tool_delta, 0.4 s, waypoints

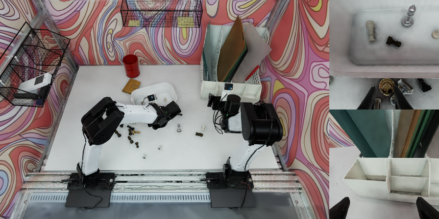R 276 782 610, -6 32 94, 99 11 3, 90. L -66 838 519, -23 76 61, 94 2 34, 28. Camera 879, -1 83 56, 100 1 0

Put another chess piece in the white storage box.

R500500500 L500503500498499500501
